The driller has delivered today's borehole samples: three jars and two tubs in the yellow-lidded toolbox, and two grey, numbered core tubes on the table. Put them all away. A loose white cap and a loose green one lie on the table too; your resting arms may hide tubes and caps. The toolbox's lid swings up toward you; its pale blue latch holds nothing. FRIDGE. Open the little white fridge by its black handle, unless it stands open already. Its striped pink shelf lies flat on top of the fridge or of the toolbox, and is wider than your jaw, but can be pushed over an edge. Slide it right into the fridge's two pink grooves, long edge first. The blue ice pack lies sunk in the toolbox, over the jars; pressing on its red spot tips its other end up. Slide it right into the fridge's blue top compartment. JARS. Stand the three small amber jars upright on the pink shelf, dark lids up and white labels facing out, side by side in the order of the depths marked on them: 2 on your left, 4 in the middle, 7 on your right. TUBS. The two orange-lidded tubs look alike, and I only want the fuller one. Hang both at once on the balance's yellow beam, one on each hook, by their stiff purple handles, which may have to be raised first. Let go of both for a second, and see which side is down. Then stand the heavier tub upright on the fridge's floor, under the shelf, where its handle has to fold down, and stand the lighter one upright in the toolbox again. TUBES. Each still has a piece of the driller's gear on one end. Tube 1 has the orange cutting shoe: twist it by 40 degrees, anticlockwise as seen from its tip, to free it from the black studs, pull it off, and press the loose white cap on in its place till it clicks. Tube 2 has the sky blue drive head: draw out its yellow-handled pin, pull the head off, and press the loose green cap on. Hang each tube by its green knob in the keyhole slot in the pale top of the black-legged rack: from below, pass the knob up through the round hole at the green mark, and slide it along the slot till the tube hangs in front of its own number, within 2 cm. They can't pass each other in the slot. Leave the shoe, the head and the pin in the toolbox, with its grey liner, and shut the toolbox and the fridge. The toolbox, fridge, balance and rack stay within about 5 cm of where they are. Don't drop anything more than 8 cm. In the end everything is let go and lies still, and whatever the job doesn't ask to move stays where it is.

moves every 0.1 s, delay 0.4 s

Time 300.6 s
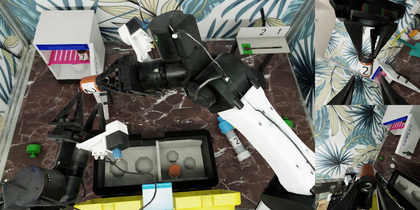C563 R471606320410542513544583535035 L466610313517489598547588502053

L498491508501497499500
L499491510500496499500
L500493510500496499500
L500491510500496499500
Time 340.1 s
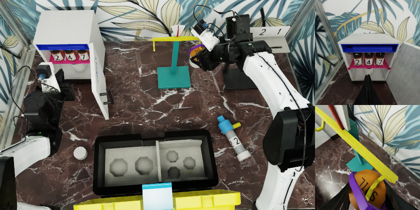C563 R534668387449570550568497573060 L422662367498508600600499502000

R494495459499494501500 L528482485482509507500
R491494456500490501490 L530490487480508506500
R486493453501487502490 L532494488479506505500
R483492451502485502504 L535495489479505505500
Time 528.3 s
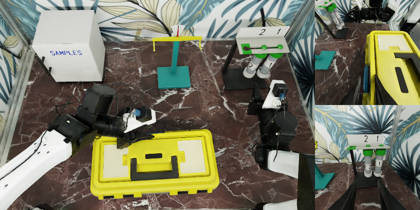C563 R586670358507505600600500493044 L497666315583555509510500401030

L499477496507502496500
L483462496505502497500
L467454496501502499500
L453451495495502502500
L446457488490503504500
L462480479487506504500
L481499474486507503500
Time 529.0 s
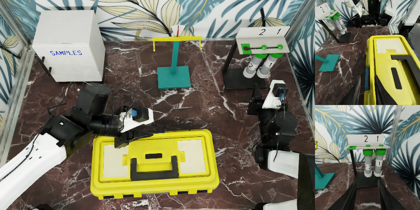C563 R586670358507505600600500493044 L495657315585551513510507401030

L495513475485507502500
L500512481488506501500
L501508486490505500500
L502507489491504500500
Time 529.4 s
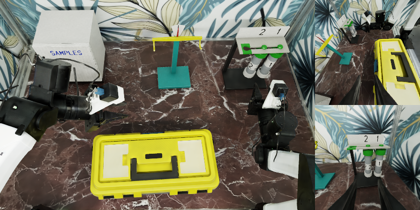C563 R586670358507505600600500493044 L480641319583552518514512402030

L502504492493503499500
L501501495496501499500
L501498497
L500498499
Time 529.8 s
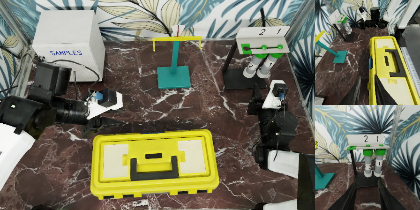C563 R586670358507505600600500493044 L479643315583555511510505401030

hold
hold
hold
hold
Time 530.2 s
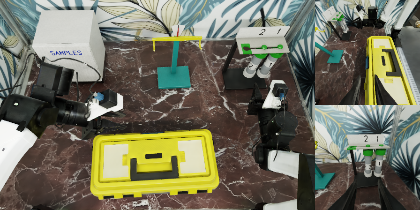C563 R586670358507505600600500493044 L479644314583555507509500400030

hold
hold
hold
hold
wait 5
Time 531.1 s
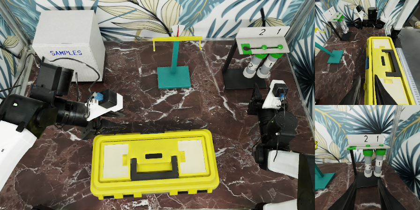C563 R586670358507505600600500493044 L479644313584554507509500400030

done
